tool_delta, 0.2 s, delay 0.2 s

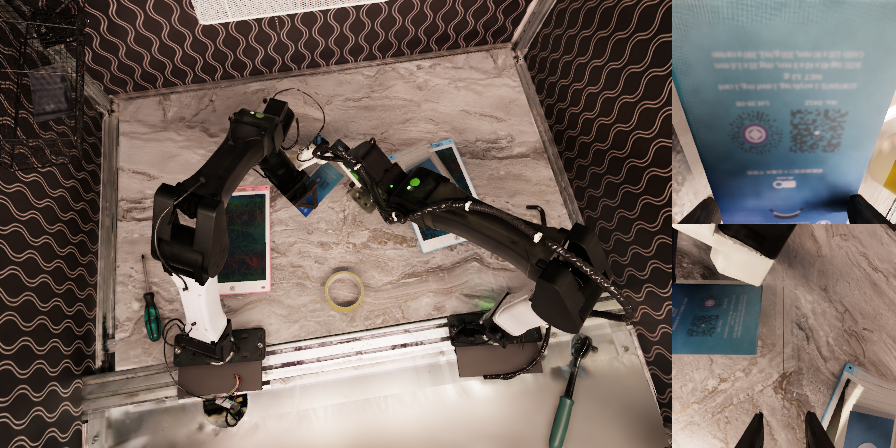R 47 772 351, -23 81 54, 68 -26 68, 25. L -86 837 338, 39 89 -22, 58 -42 -70, 75. Camera 918, -1 95 31, 100 2 0

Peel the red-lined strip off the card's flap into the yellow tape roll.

R510498498502504501501 L500500500500500500490
